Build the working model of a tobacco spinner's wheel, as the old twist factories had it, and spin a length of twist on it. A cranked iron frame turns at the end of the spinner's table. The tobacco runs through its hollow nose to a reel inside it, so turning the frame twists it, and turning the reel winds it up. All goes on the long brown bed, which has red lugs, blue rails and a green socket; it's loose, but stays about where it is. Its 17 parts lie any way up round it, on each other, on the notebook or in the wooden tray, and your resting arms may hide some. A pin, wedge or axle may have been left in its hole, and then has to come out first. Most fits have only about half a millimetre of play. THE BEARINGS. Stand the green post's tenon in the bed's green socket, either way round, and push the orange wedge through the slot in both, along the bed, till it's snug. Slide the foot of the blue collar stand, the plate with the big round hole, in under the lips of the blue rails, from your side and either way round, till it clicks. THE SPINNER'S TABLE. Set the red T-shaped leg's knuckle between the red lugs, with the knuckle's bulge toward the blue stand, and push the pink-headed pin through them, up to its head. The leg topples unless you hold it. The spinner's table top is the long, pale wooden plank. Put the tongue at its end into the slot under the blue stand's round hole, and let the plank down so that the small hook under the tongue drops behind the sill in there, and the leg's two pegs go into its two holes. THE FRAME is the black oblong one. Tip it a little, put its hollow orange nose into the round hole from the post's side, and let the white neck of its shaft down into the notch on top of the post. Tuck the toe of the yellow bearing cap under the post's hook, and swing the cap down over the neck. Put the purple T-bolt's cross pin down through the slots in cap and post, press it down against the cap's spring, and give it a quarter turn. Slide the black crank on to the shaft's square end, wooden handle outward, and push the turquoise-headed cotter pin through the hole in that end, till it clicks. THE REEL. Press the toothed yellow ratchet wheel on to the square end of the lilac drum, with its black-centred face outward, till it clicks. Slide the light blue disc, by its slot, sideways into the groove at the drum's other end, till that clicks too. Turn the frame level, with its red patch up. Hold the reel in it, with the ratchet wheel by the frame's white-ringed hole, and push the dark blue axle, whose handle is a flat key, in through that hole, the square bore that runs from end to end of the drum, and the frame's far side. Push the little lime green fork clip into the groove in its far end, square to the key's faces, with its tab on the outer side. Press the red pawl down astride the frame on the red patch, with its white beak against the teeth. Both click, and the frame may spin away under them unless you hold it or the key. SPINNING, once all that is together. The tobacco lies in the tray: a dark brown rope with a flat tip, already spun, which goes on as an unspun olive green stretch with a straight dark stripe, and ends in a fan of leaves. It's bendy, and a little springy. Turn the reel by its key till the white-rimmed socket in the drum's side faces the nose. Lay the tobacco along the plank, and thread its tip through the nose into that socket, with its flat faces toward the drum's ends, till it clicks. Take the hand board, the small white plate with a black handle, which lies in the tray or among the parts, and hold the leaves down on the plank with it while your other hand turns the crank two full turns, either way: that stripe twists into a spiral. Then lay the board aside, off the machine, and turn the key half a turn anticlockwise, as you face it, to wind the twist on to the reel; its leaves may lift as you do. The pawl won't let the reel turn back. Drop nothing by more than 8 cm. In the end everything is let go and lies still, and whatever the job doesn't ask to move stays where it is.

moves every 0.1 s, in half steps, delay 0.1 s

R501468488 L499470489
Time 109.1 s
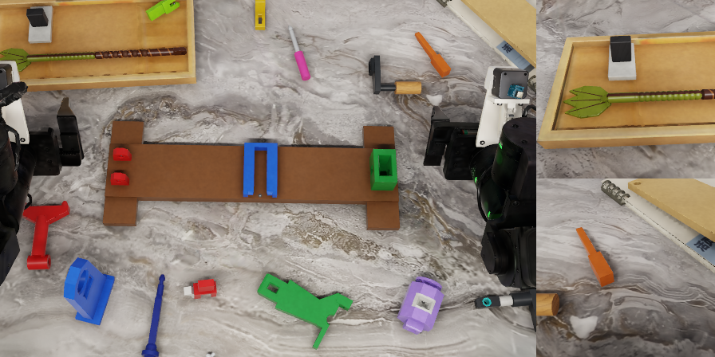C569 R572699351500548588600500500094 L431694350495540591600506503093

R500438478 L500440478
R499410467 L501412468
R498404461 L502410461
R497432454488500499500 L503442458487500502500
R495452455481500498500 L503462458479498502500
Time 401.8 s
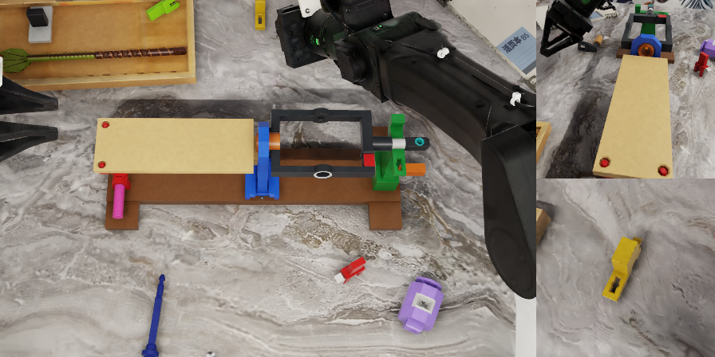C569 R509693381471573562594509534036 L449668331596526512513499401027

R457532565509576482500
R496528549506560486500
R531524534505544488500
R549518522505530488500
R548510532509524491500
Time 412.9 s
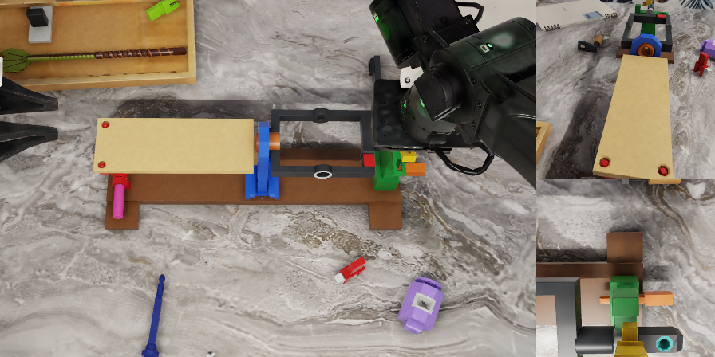C569 R544673331501596527600499499014 L449668331596526512513499401027

R498502492
R500500496
hold
hold
hold
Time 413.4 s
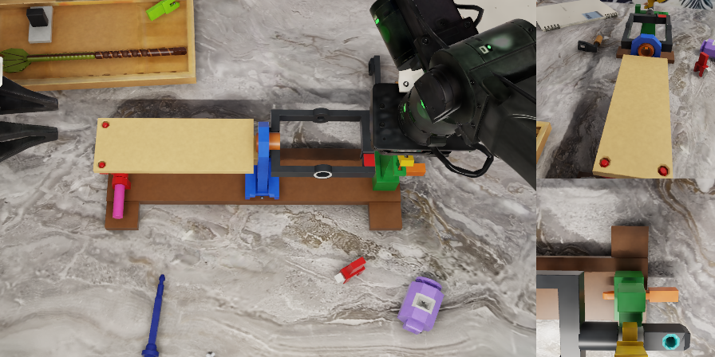C569 R543674330500597525600500501014 L449668331596526512513499401027

hold
hold
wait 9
R501504502502500499490
R500506504504500500490
R499508507506500499490
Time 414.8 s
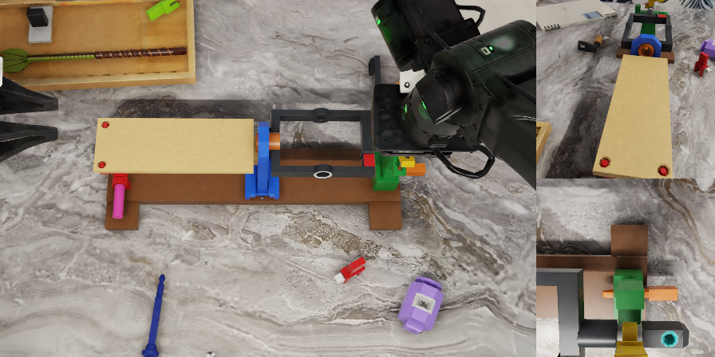C569 R544674330500597524600500501014 L449668331596526512513499401027

R497508513511500499490
R498504514509500500490
R499502512508500498490
R498500510
R498500510
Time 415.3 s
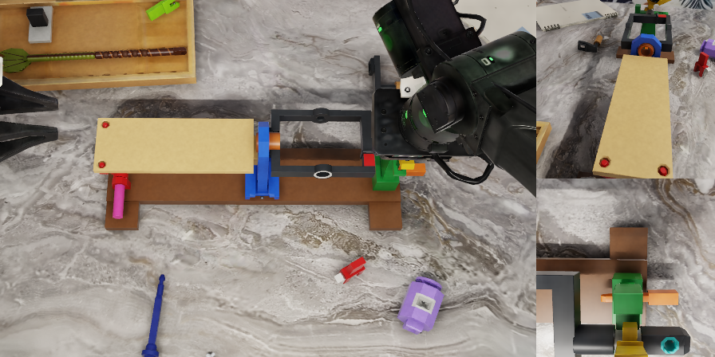C569 R544675330499596527600501501014 L449668331596526512513499401027

R500500509
R500500509
R499500507
R500500504
hold
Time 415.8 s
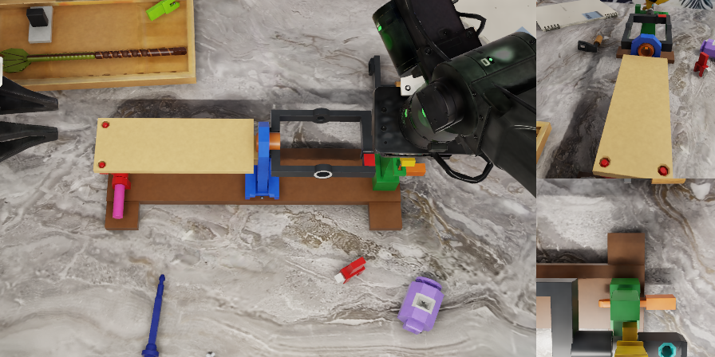C569 R544675331500596529600500500014 L449668331596526512513499401027

hold
hold
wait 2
R496504497508500503507
R494506496519500502500
R494502496519500502500
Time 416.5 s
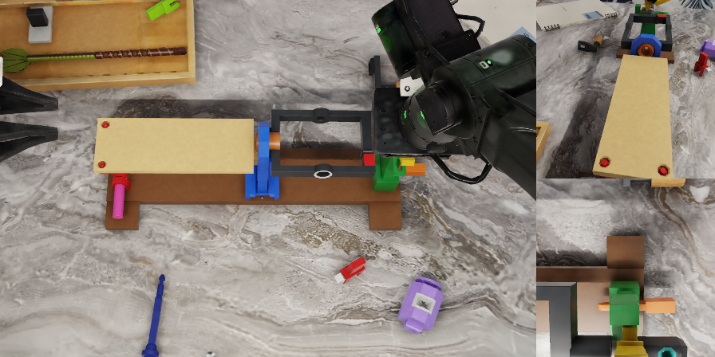C569 R544676332500595531600499500014 L449668331596526512513499401027

R495498498514500502500
R496500505508502503500
R499500507
R499498507
R499498507
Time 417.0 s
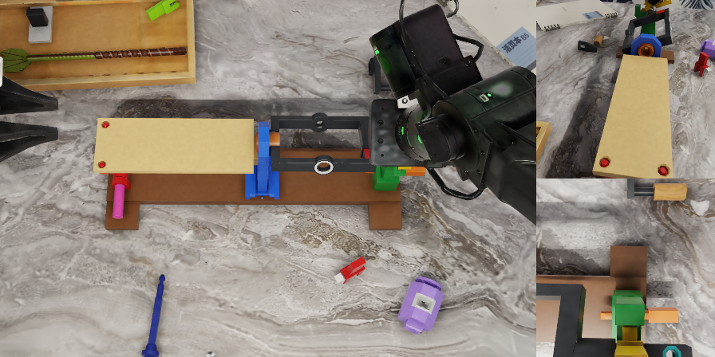C569 R543676331500592539600499502014 L449668331596526512513499401027

R498498505
R500498504
R500498504
R500498504
R500498504
R500498504
R500498504
R499498503
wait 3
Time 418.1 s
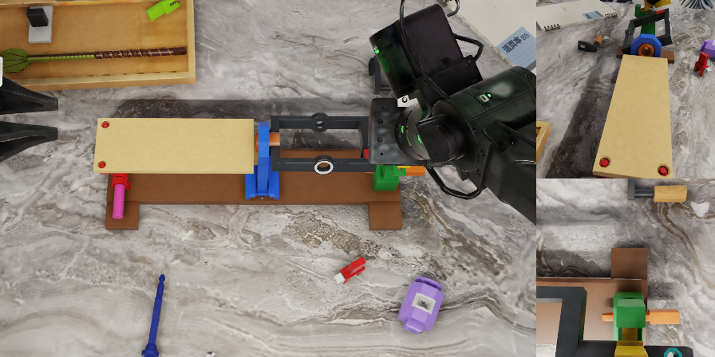C569 R543676332500592539600500501014 L449668331596526512513499401027

hold
R500498504
R499498507
R500498509
R499498512
R499498512
R498498510
R498498505
R498498505
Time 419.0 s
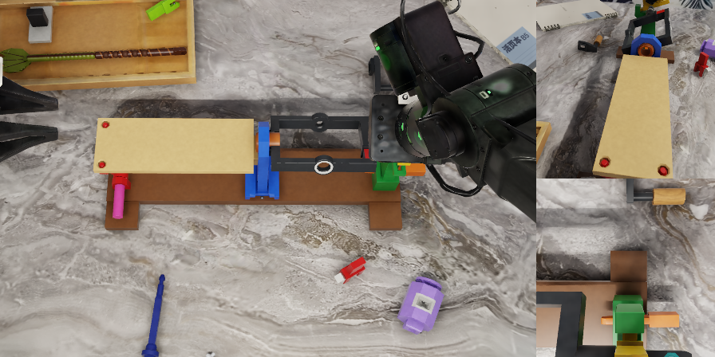C569 R543676332500592539600500500014 L449668331596526512513499401027

R498498505
hold
hold
hold
R500500500509500500500
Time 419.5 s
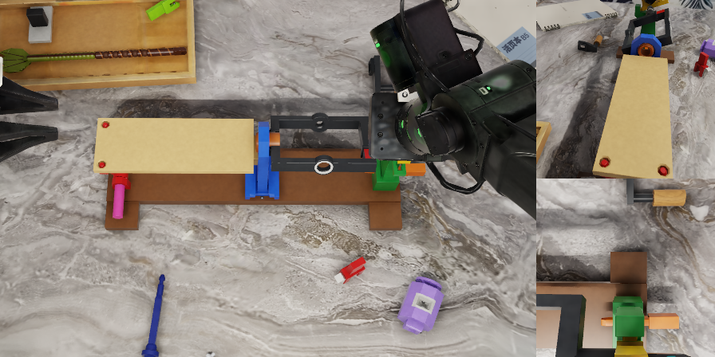C569 R543676333500592539600500501014 L449668331596526512513499401027

R499502498518500500500
R498504496527500500500
R503502496531502500500
R503502496533502499500
R503504496534504501500
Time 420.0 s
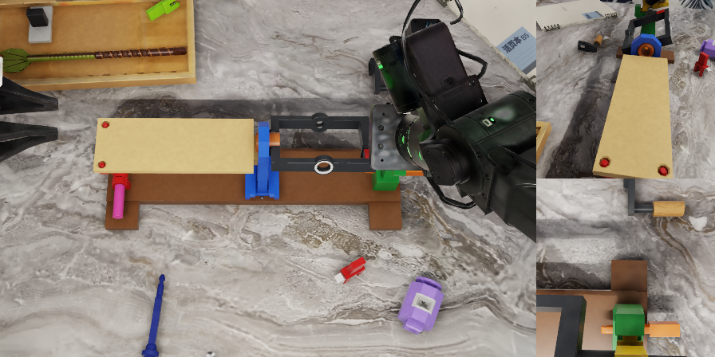C569 R543677332499587550600500502014 L449668331596526512513499401027

R503504496534504501500
R503504496534504501500
R501504497534504501500
R503504496534504501500
R504502498524504499500
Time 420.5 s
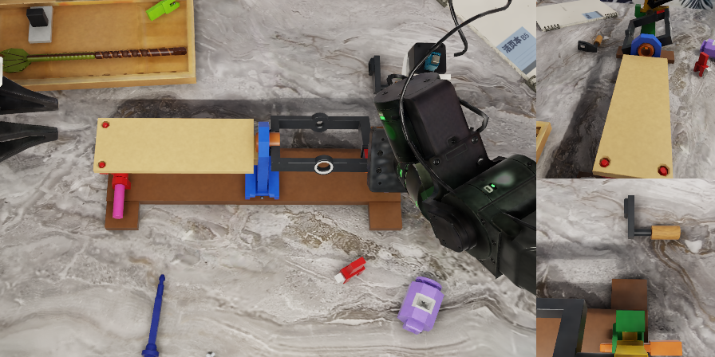C569 R543678332499575566600500502014 L449668331596526512513499401027

R504500498513504500500
R502500499507504501500
R504502498507502501500
R502502499506502499500
R504500498506502499500
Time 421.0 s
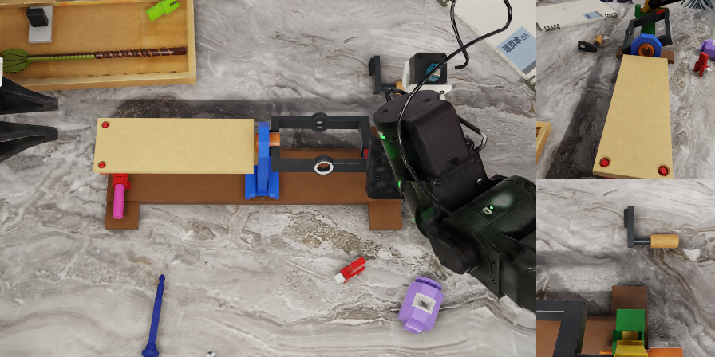C569 R543678332499573569600500501014 L449668331596526512513499401027

R502500499
hold
hold
hold
hold
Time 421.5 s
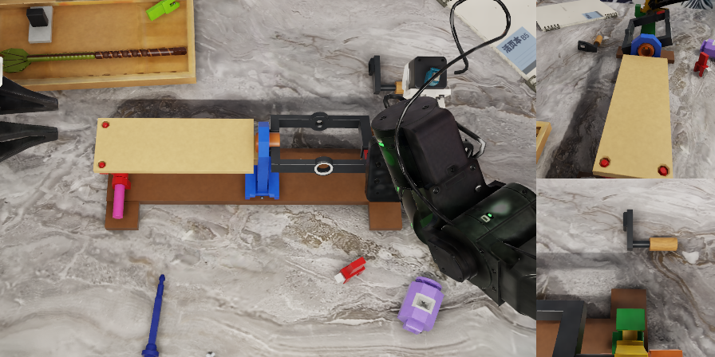C569 R543678332499571570600500501014 L449668331596526512513499401027

hold
R502500499500502500518
R500498500500500500518
R500500496497500499512
R499504494
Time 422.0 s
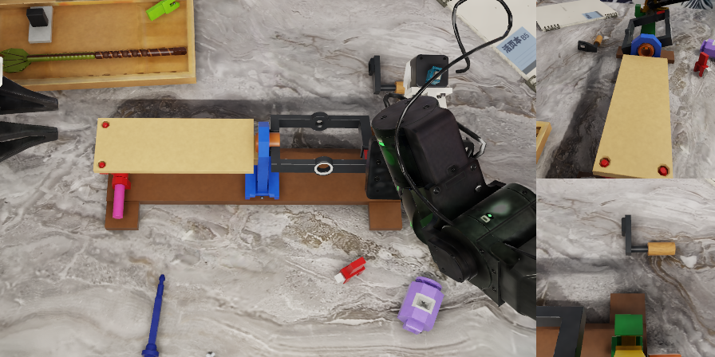C569 R543677332500570572600500500031 L449668331596526512513499401027

R499504494
R499504494
R500502496
hold
hold
R496496502
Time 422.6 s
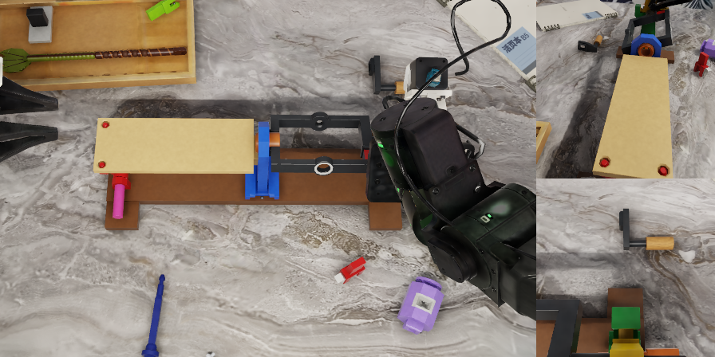C569 R544678331501571570600499500031 L449668331596526512513499401027

R496496502
R495494503
R495494503
R495494503
R496496502
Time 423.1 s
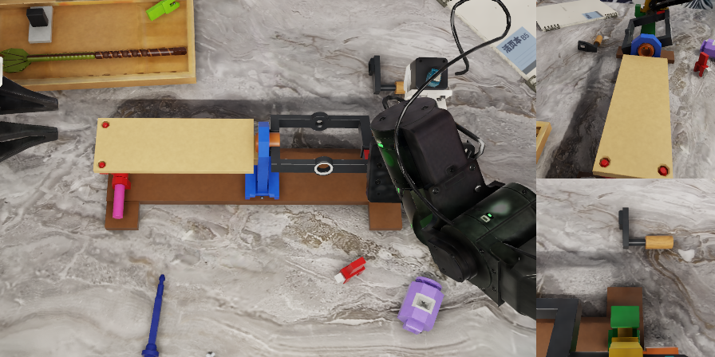C569 R544678331501571570600499500031 L449668331596526512513499401027

hold
hold
hold
R498484483 L510500493493494504510
R501466466 L519498484486490507510
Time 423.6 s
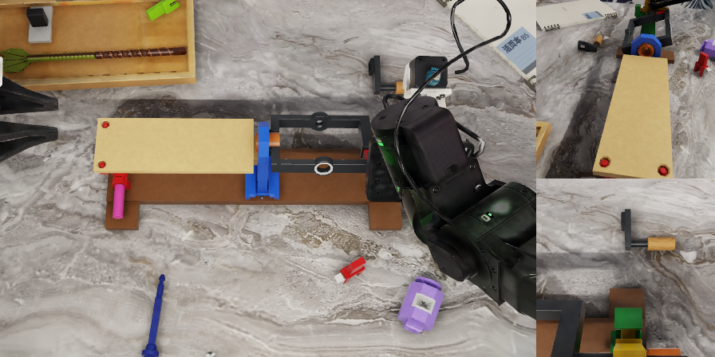C569 R543677331500571570600500501031 L449668331596527512513499401029

R501442459 L527494475480484513506
R509428461 L532486475479480515500
R517418476500506496500 L535490475472474519500
R520418483496506493500 L536496479464470523500
R523448488495506491500 L540498477457464526500
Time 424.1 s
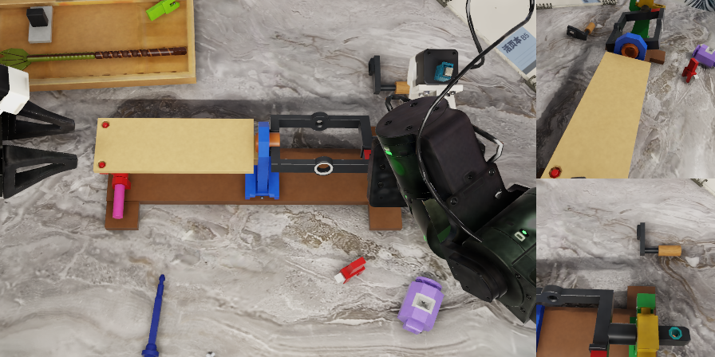C569 R541663326495569572600504503031 L456667323593535516522485404037

R521482489494504492500 L542496476454458528500
R520514487492504488500 L545496470448452531500
R518518491493504490500 L548496466443446534500
R516512496496504493500 L551498463438442536500
R513508498499504494500 L550502461436436537500
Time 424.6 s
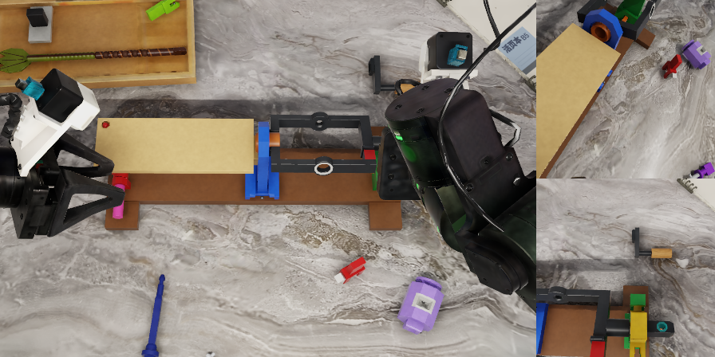C569 R542657325496571571600502503031 L469665311582556515541462417037

R512506501500504496500 L547498460435432540500
R509506500 L546488463438428541500
R507506501 L546482463441428542500
R504506500 L545488461441426542500
R502506499 L543496457439426543500
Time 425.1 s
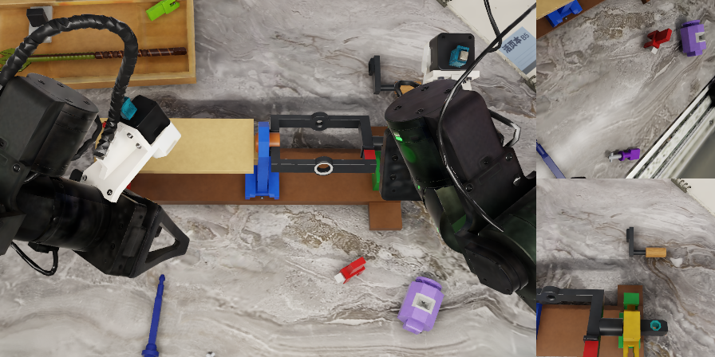C569 R543657325498571571600500502031 L484663297561579505571448452037

R499506498 L543498453440428544500
R500506500 L537510454446426544500
R500504500 L530524453452426543500
L512558453468420543500
L503582458484416544500
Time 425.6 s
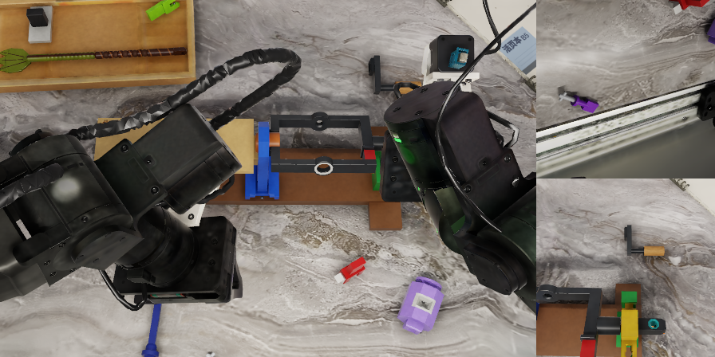C569 R543658325499571570600500501031 L495667282535593487594465504037

L497606463496414545500
L493622474503412546500
L498628483509412543500
L502626486512412541500
L506584499514434527500
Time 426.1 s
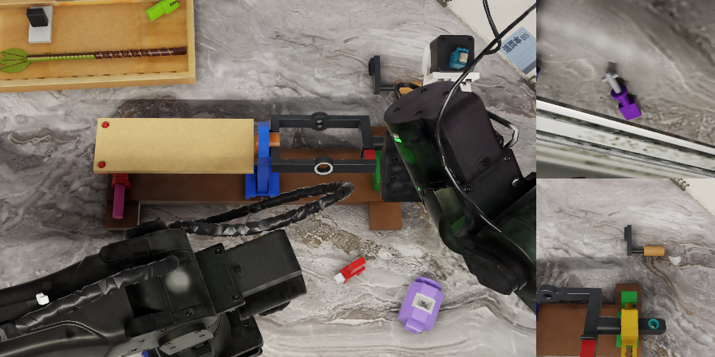C569 R543658325499571570600500501031 L492688271509599489590496542037

L508542512515456512500
L509508522515474499500
L506500521514484497500
L503500519513490498500
L502500517511494499500
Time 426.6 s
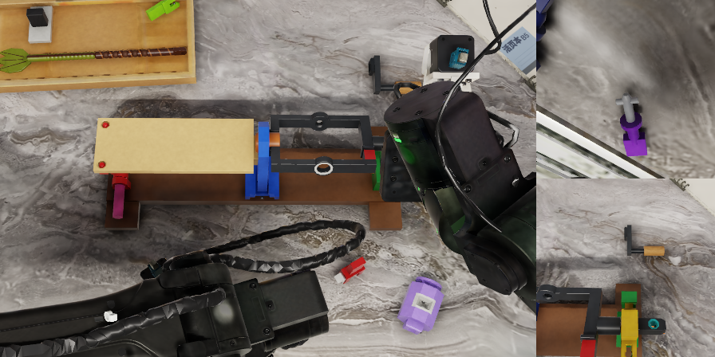C569 R543658325499571570600500501031 L493696270502600493579503561037

L500500513509496500500
L498498510
L498498505
hold
hold
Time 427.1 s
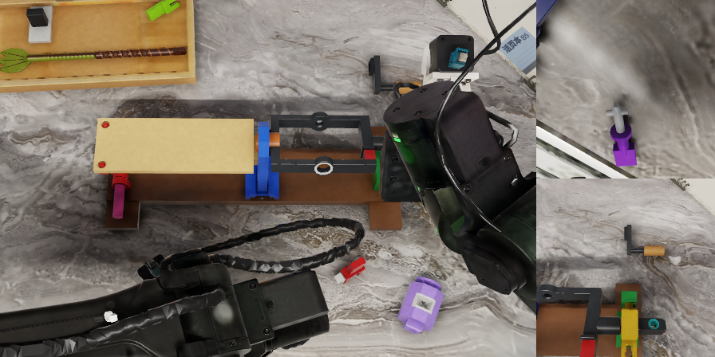C569 R543658325499571570600500501031 L493697272502600497577500563037

hold
hold
hold
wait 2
L499498498501528493500
L498496501503554485500
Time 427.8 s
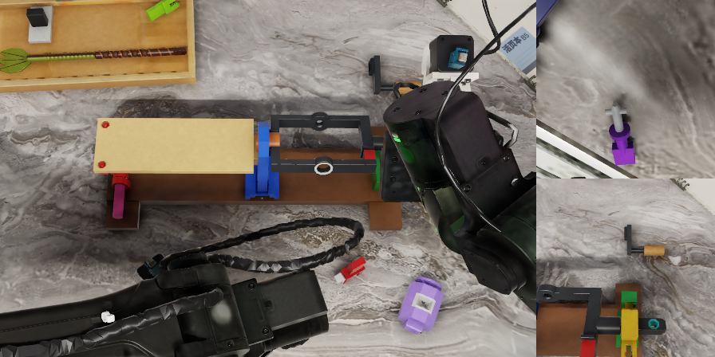C569 R543658325499571570600500501031 L493696272503600498578499562037

L498494501504574478500
L505492504507586474500
L510494506506590472500
L512496505506594472500
L513496503506596472500
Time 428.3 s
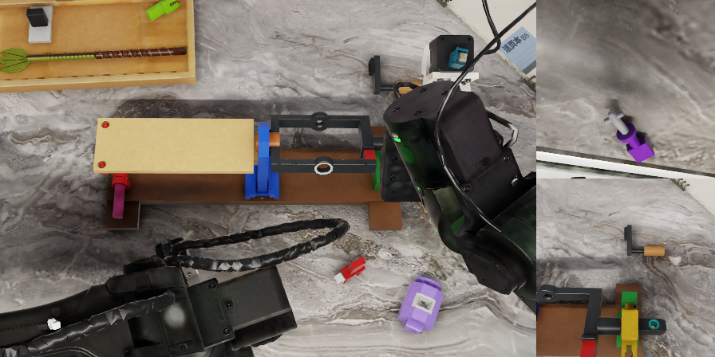C569 R543658325499571570600500501031 L491695272513599499596488525037

L514494502507598470500
L515492499507600470500
L516490501508600467500
L517490498508600467500
L515492499507600465500
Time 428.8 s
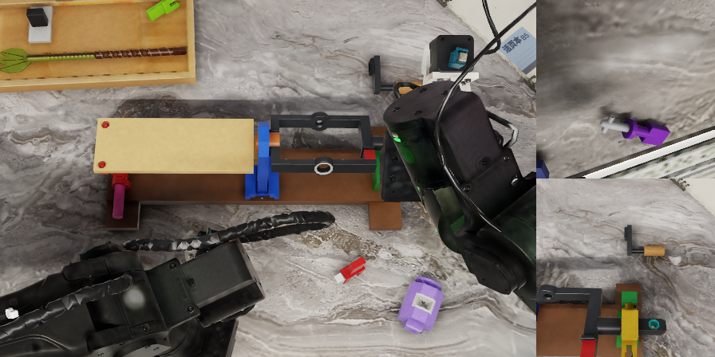C569 R543658325499571570600500501031 L490695273524597492592475471037

L516492496507600465500
L516490496507600465500
L515490494507602465500
L514492493507602465500
L512496492505602466500
